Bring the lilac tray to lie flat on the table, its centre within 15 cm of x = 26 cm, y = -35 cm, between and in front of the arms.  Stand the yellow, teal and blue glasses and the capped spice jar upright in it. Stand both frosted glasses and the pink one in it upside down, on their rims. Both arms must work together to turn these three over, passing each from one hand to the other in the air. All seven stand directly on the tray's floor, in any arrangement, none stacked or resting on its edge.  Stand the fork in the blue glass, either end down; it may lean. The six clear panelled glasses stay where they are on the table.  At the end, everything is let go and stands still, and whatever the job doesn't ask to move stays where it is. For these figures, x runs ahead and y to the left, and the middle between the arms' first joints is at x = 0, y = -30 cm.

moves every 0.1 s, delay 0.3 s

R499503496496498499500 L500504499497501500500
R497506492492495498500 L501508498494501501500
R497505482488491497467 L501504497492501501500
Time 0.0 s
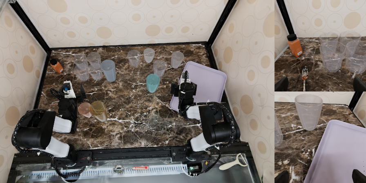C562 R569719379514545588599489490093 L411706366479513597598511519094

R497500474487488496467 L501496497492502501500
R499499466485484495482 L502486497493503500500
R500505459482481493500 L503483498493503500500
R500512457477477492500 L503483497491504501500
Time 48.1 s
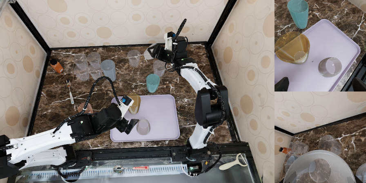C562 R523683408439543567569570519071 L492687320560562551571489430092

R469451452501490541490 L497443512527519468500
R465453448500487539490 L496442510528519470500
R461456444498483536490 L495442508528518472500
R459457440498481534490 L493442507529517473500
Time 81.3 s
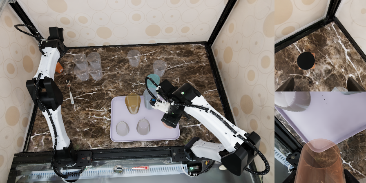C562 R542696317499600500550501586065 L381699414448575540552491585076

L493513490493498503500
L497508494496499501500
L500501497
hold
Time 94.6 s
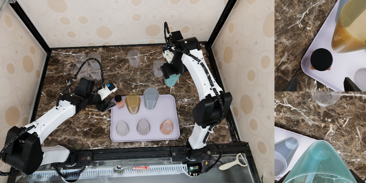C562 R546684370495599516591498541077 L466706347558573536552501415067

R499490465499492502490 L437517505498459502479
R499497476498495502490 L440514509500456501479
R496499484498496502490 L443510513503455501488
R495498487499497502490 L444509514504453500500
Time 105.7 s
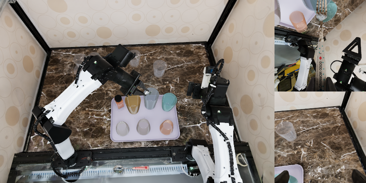C562 R577678355506557582600500493093 L511663334569571487557457570016

L510556514488502505490
L509550511489502505490
L507546509490502504490
L506540505492502504490
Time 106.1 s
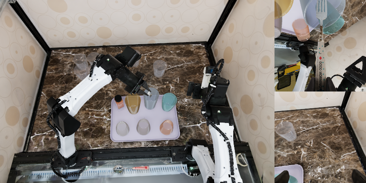C562 R577678355506557582600500493093 L514677340566573480559466573016

L506533504493502503490
L504527502494502502490
L504525501494502502490
L503520501495502502490
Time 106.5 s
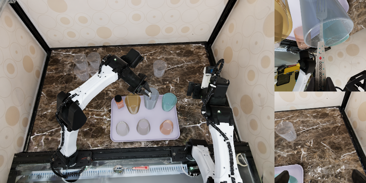C562 R577678355506557582600500493093 L516687343563573476560473576016

L502517499495502502490
L502516498496502502490
L501516497495502502490
L501516497495502502535
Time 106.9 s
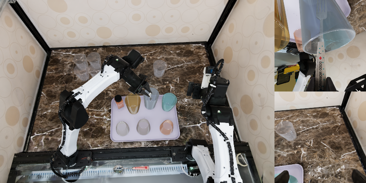C562 R577678355506558582600500493093 L516689345563573474560475576016

L500516497495502502535
L500515497496501502527
L499510497497501502500
L498506497
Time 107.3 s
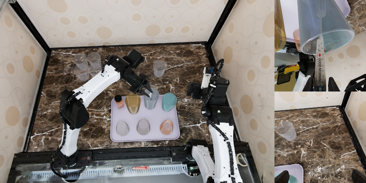C562 R577678355506558582600500493093 L517690345563573473561475576036

L498505497
L497505497498500502500
L496505495497500503500
L492499495497500503500
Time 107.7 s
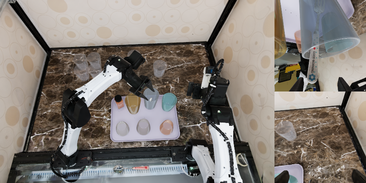C562 R577678355506558582600500493093 L517692344562572471562477575049

L490493496497500504500
L488481500498500502500
L488470506501500501500
L487469507503501500500
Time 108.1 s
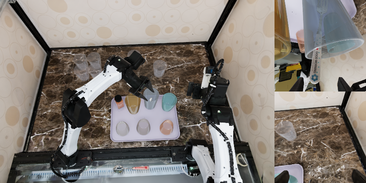C562 R577678355506558582600500493093 L516693343561573469562480576049

L486474505504502501500
L475484502505503504500
L466491503508504507500
L448493507514504511500
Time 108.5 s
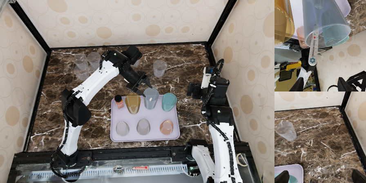C562 R577678355506558582600500493093 L513684346562573471562477575049

L434489511521505513500
L424483510529506516500
L420478509534508518500
L424479508538509520500
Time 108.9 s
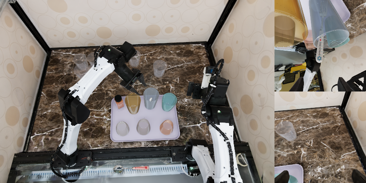C562 R577678355506558582600500493093 L504683348557577472566478572049

L429484509540510522500
L435489512540510523500
L440488516541510524500
L444486520542509523500
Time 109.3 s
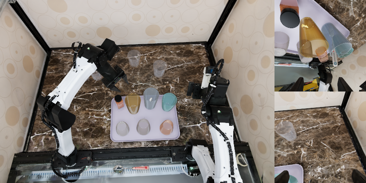C562 R577678355506558582600500493093 L482679348543590491574471561049

L445484521543509523500
L446482521543509522500
L447479522543509522500
L448477522543509521500
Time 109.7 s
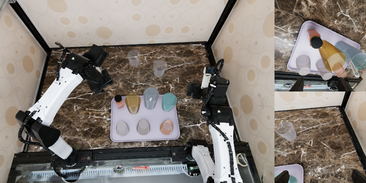C562 R577678355506558582600500493093 L466678347523596516586472543049

L448476522542509520500
L447476521540509519500
L446475521539509518500
L443476520536507516500
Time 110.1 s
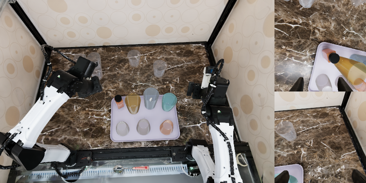C562 R577678355506558582600500493093 L451678346509590543595479523049

L440477519534506515500
L444477518529504513500
L451479516525504511500
L462481515521503509500
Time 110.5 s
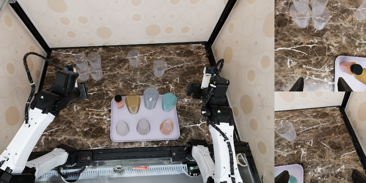C562 R577678355506558582600500493093 L433678346501576565599489511049

L469485514518502508500
L480487511515502506500
L487488510514502505500
L493485509513501504500
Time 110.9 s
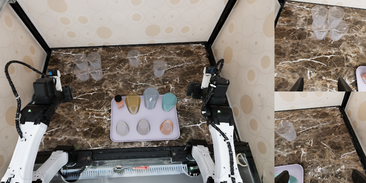C562 R577678355506558582600500493093 L415679347494566575599497511049

L496482509512501504500
L497478509512500503500
L496479508511499503500
L495480508510498503500
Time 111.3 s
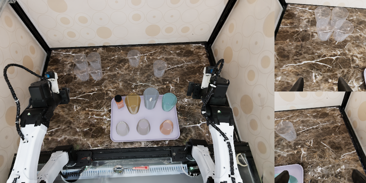C562 R577678355506558582600500493093 L412682347494564576600499509049

L495480507510498503500
L495482507509498502500
L496486505507498502500
L496492504504498502500
